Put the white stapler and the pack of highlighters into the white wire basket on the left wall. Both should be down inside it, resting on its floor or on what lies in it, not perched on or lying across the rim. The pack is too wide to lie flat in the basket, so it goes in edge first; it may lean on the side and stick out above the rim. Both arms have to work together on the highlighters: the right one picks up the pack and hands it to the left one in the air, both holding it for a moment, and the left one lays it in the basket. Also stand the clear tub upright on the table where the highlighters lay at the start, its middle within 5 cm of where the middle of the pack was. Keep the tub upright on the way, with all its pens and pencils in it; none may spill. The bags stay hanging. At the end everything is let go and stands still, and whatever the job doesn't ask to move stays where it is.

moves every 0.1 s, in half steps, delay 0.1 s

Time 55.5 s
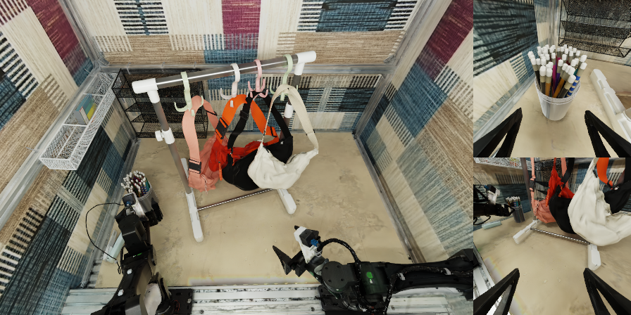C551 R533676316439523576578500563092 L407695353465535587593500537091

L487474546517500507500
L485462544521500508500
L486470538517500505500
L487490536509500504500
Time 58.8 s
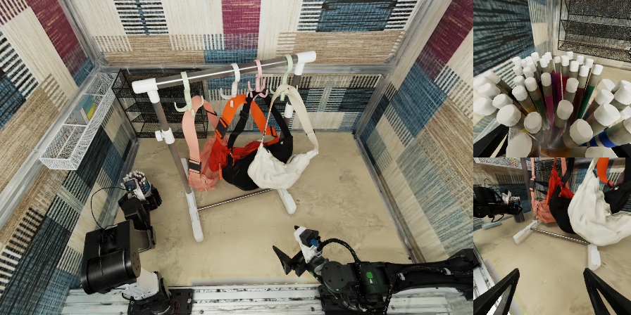C551 R533676316439523576578500563092 L403694368465526590593500536086

L500502498498500500488
L500502498498500500488
L500502498498500500494
L500502498498500500494
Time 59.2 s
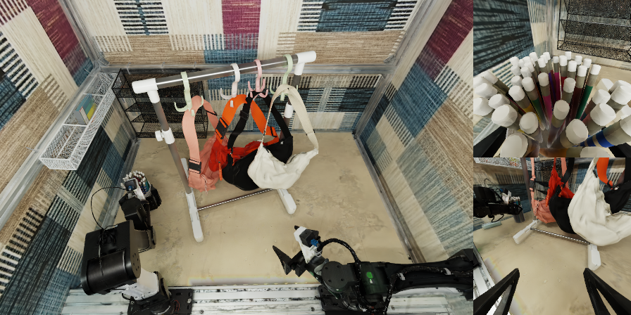C551 R533676316439523576578500563092 L403694368465526590593500536085

L500470500500500500494
L500436500500500500504
L502404498
L504374503506502503500
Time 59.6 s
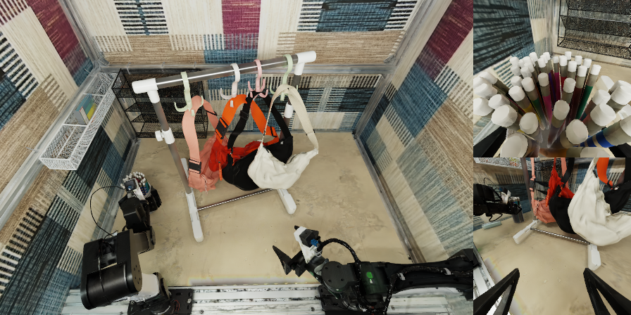C551 R533676316439523576578500563092 L404692366466532588593500536085

L518378491511506504500
L536402472509512504500
L546430460506514501500
L558446454506518501500
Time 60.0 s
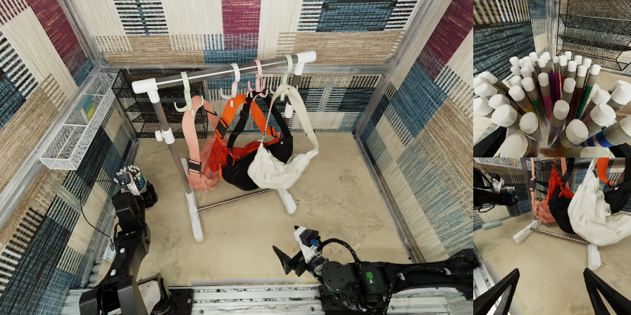C551 R533676316439523576578500563092 L407677361467530590594500535085

L564454451506520501500
L567458448506522501500
L547468466506516503500
L553472470506520503500
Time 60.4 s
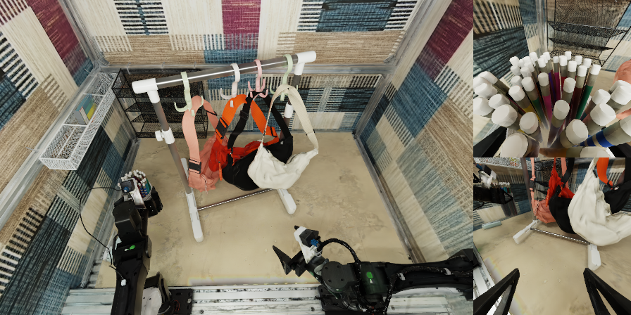C551 R533676316439523576578500563092 L416672352475529592596499527085

L561472469506522503500
L575468462506528503500
L556460472511522504500
L558460477512524502500
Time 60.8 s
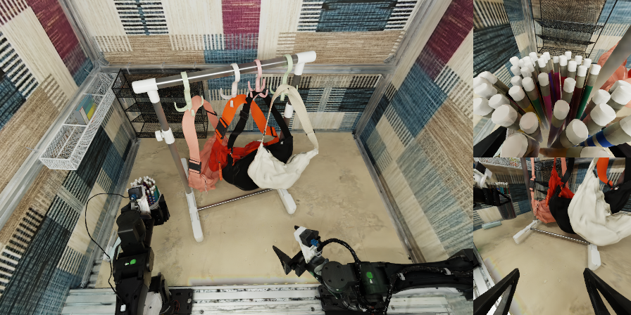C551 R533676316439523576578500563092 L426671345486530594599499515085

L567462480510528502500
L578458478512534502500
L585450480516538501500
L583446483518538501500
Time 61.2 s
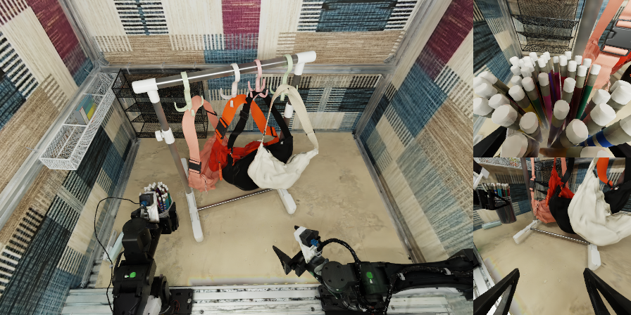C551 R533676316439523576578500563092 L437673341502534594600499498085

L569444489518532500500
L573440490520532500500
L575436490523534498500
L566432495523530496500
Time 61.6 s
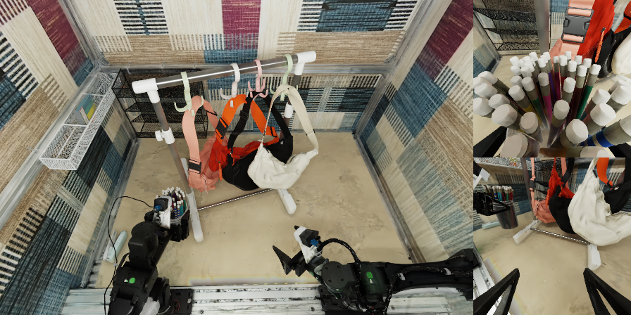C551 R533676316439523576578500563092 L450675337521536591597499478085

L568430495524530494500
L574432496524530492500
L576432498524530492500
L579430501525530488500
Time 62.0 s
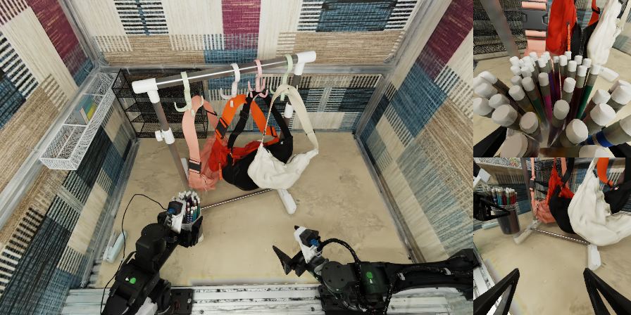C551 R533676316439523576578500563092 L463677333539539584591500458085

L580428505527526485500
L586428507528526483500
L595432506528528481500
L594440510526524481500
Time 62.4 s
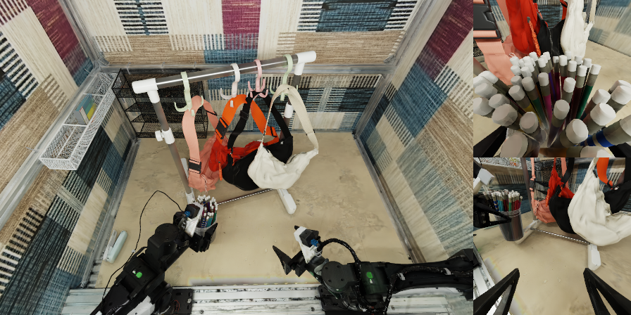C551 R533676316439523576578500563092 L475677331553539576582501443085

L593444512524522480500
L569438513523514478500
L570434516523514474500
L579436513524516472500
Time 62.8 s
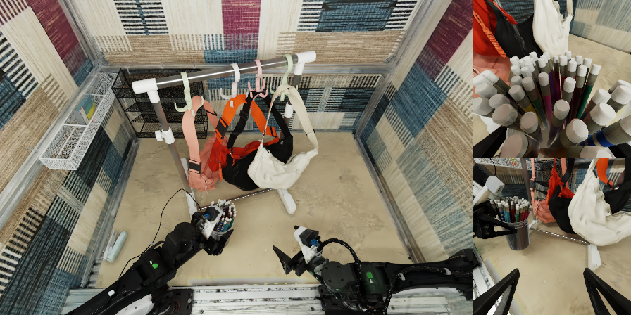C551 R533676316439523576578500563092 L486681330560542568574501433085

L597440513524520472500
L582440510521518474500
L577442511522516472500
L584438508522518470500
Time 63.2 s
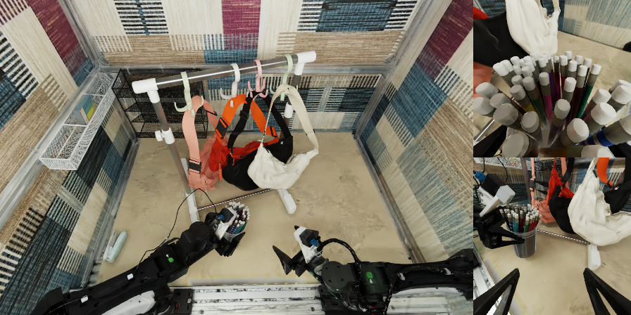C551 R533676316439523576578500563092 L497685330566543562568501427085

L596442508522522470500
L587468505520520471500
L568470509523516468500
L553464510523512466500
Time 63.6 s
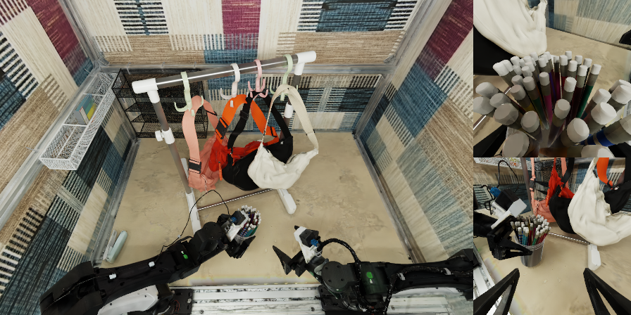C551 R533676316439523576578500563092 L506692329571543556562500421085

L541462510523508468500
L531466508519506473500
L524476505517506477500
L518482503514504480500
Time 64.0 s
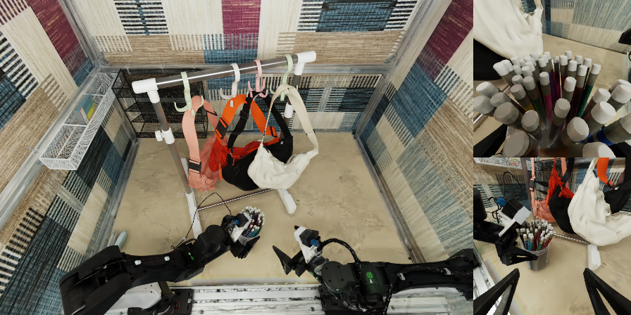C551 R533676316439523576578500563092 L509693331575535557561499420085

L516488501511504484500
L512488500509504487500
L511494498508504491500
L509500498505504493500
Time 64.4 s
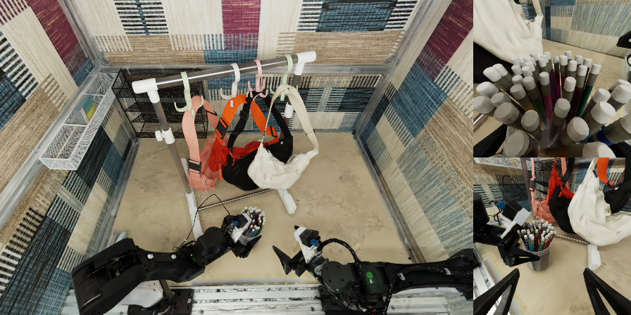C551 R533676316439523576578500563092 L510694331576530558561499420085

L509506498505504495500
L507510495505504497500
L505510495503504496500
L503508493
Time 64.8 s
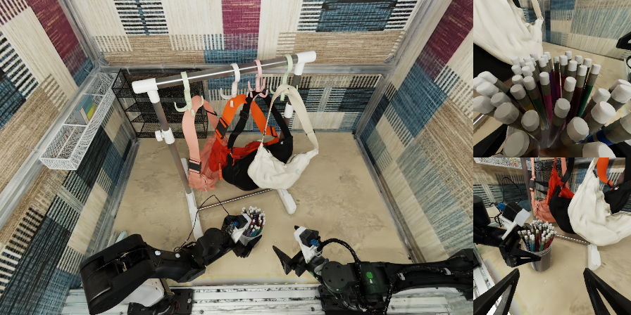C551 R533676316439523576578500563092 L511694332577527558560499420085

L503508493
L503508493
L503508493
L503508493
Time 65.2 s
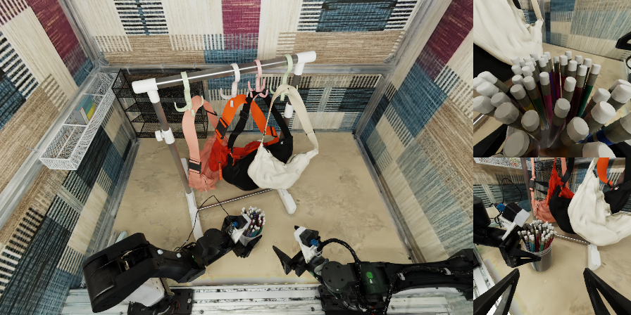C551 R533676316439523576578500563092 L511694331577526558560499420085

L503508494
L503508494
L501508494
L501508494
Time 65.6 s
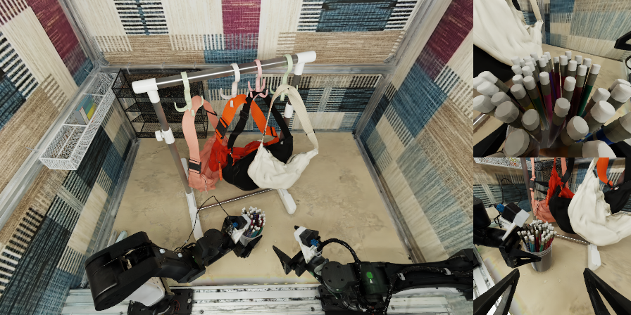C551 R533676316439523576578500563092 L511694331577525558560500420085

L501508494
L501508494
L501508496
L501508496
L501508496
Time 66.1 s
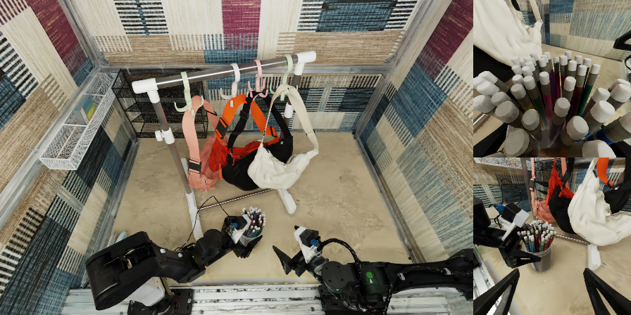C551 R533676316439523576578500563092 L511694331578525558560500420085

L500508498
L498508498
L498506498
L498508498
L498506498
L498506500
L498506500
L498506500
L498506500
L498506500
L498506500499500504514
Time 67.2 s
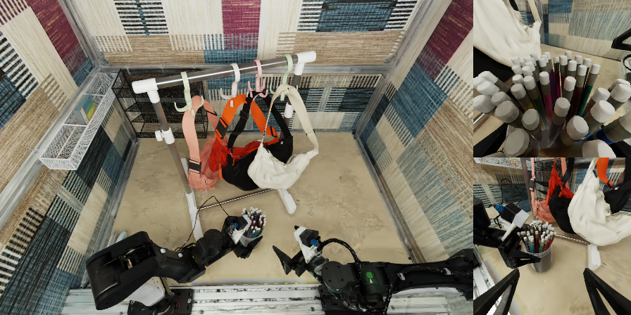C551 R533676316439523576578500563092 L512694331578525557559500419085

L498506500499500504507
L498506500499500504506
L500486508505498497500
L500486508505496497500
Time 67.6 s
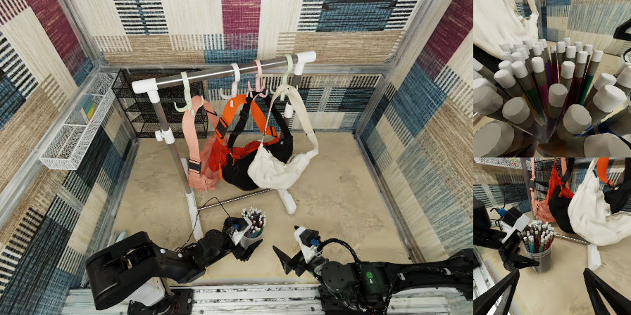C551 R533676316439523576578500563092 L511697330578529555558499418091

L500486508505496497500
L490480500503496494500
L479474492503496494500
L469470484503498494500
L465468483505498495500
L465464481505498493500
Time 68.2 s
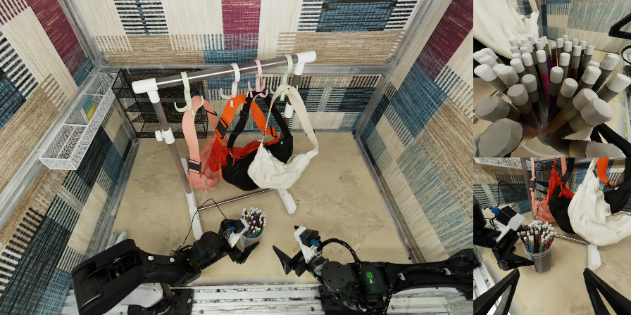C551 R533676316439523576578500563092 L507695327578530555558500418091

L461468478505498493500
L454456477503494494500
L445446477501492496500
L445444481500490500500
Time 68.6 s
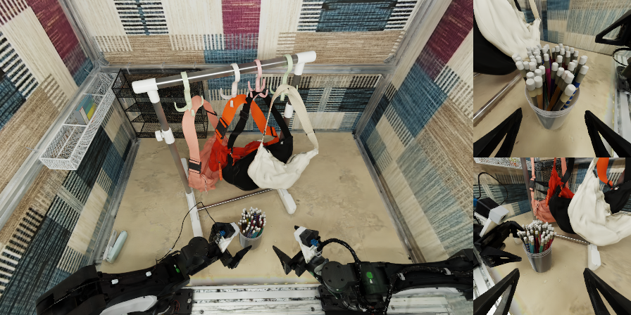C551 R533676316439523576578500563092 L500688322579525556558499418091

L432470495493478507500
L420486513485468513500
L429494519485468513500
L422486526486462511500
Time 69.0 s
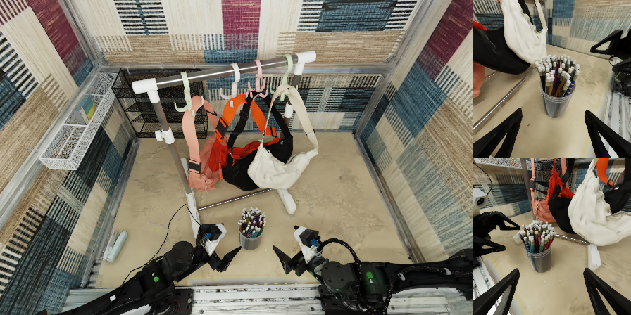C551 R533676316439523576578500563092 L490684320573530562565498424091

L415482526486458509500
L428472525491462502500
L424464526494460501500
L418466525493458503500
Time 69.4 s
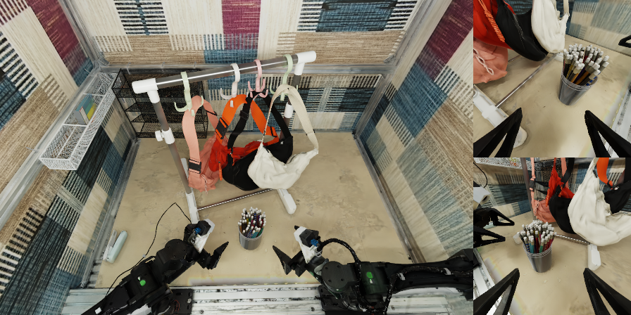C551 R533676316439523576578500563092 L479686322560541569576498435091

L428460525498464500500
R492508498 L424456524498462500500
R482516499 L418458523498462500500
R480518498 L431456519500468498500
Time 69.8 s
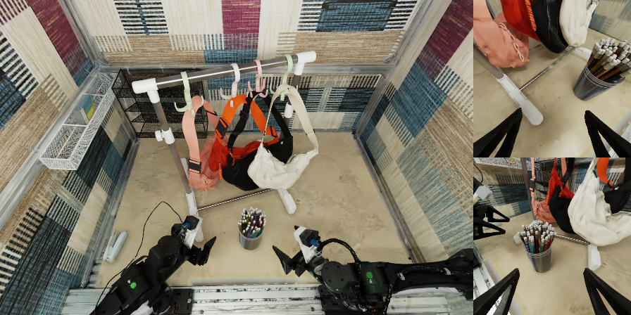C551 R533676316439523575578500563092 L466685325542549577588499453091

R480522498500502500500 L430454515500472498500
R480522496 L431460511500476500500
R482520499499504504500 L426460512500476502500
R482520499499506504500 L429462509502484502500
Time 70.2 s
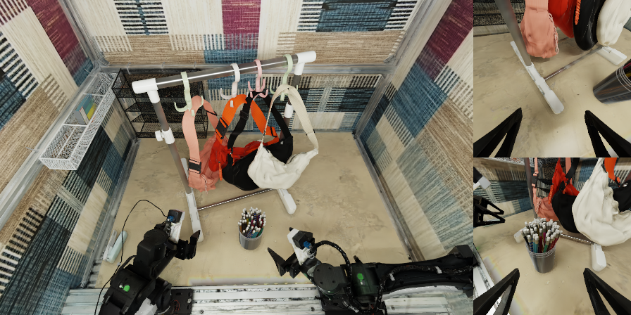C551 R529680315439524575577498563092 L451684327523555580597497474091

R484518501499508506500 L436468506499492504500
R482518499499506506500 L434472505499496506500
R484518501498506508500 L442476503501508506496
R485518501498506508500 L444478503503514507500
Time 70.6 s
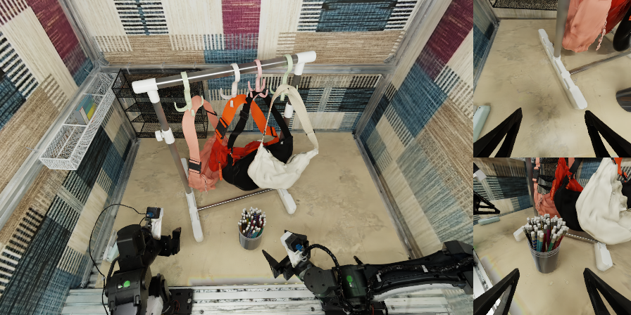C551 R525683315440525576578498562092 L435686326509564576600495492090

R484516501500506508500 L444478505504520509500
R484516499501506506500 L444480505506524511488
R484516499501506506500 L438482506507526516494
R486516499498506508500 L429486507509522518492
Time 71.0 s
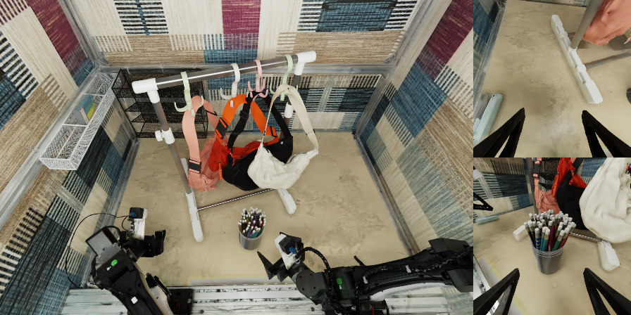C551 R522687314442526577579496561092 L424689324511570571599490495079

R491506502498506508500 L424488506506520522500
R498502502498504508500 L415490506504518523500
R502498502498504508500 L407492504504514523500
R504498503499504506500 L402496503502512523500
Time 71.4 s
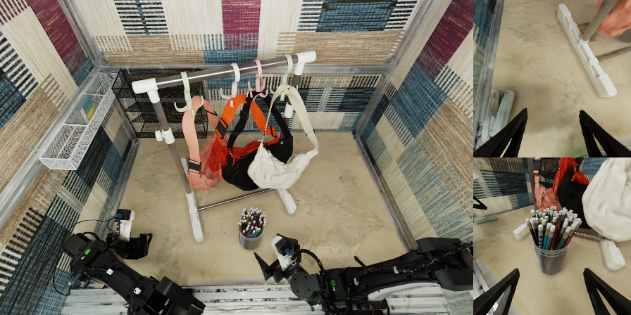C551 R520687314442524578580499560092 L413692322515573567599489491076

R504502503 L398500501500510522500
R504504501 L400498501499508524500
R504504501 L416494502499506524500
R504506501 L425496500499504524500
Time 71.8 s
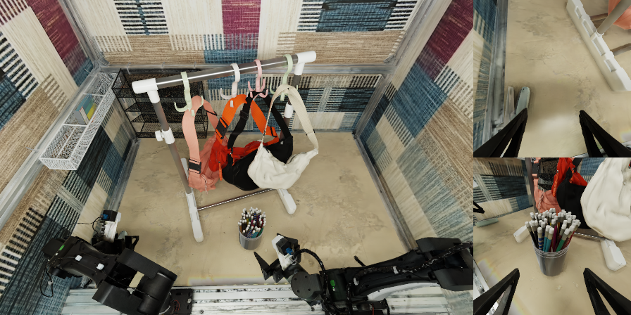C551 R520687314442524578581500559092 L401695322516575564599489488076

R504504501 L431498499498502522500
R504504501 L431498497496500520500
R502504500 L435498498497500518500
L439494498499500518500
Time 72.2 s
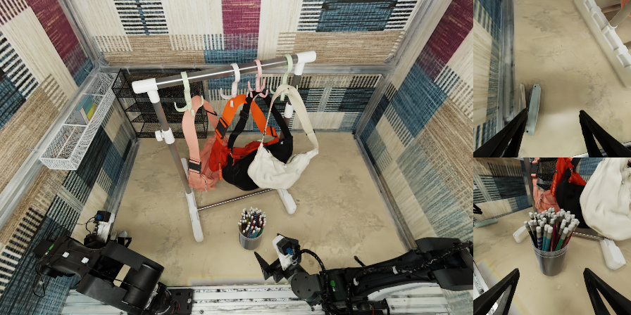C551 R521687315443524578581500559092 L395696321514578561599492488076

L445494500499500516500
L451494501499500514500
L451494501499500514500
L451494499499500514500
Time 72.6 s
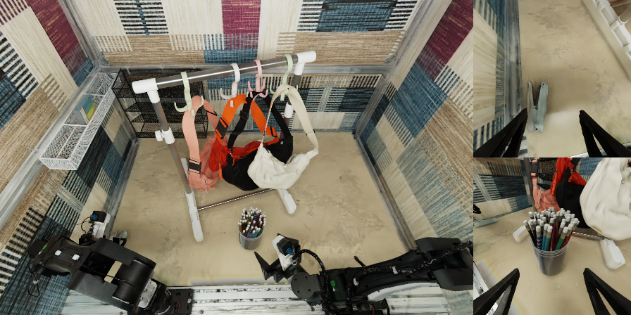C551 R521688315443524578581500559092 L392697321514579560599492488076

L451494499499500514500
L459492500501500515500
L465490501501500515500
L469490502504500513500
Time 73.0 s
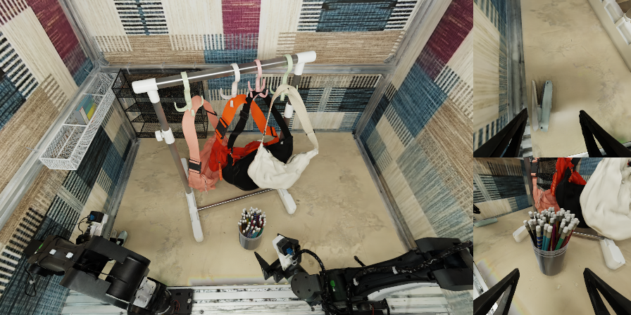C551 R521688315443524578581500559092 L390698320513580559599493487076

L469488502504498513500
L469488502504498513500
L469488502504498513500
L475490503502500511500
L483494503500500508500
